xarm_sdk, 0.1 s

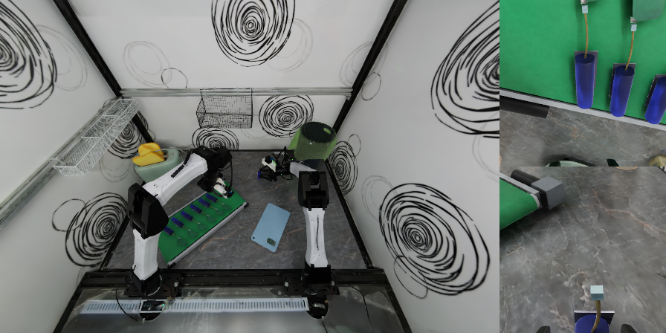R 521 -140 57, 14 92 -37, 99 -16 -1, 45. L 361 114 151, 13 22 -97, -87 50 0, 30. Camera -55 -71 801, 64 0 -77, 0 -100 0
right.set_servo_cartesian([520.6, -139.5, 57.1, -178.0, -68.1, 79.0])
right.set_gripper_position(412)
left.set_servo_cartesian([361.2, 114.4, 151.4, 179.9, 15.0, -120.1])
left.set_gripper_position(279)

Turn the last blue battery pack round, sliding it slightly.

right.set_servo_cartesian([524.2, -139.6, 48.8, -177.2, -67.2, 77.9])
right.set_gripper_position(423)
left.set_servo_cartesian([360.3, 114.4, 156.5, 180.4, 14.5, -119.7])
left.set_gripper_position(281)
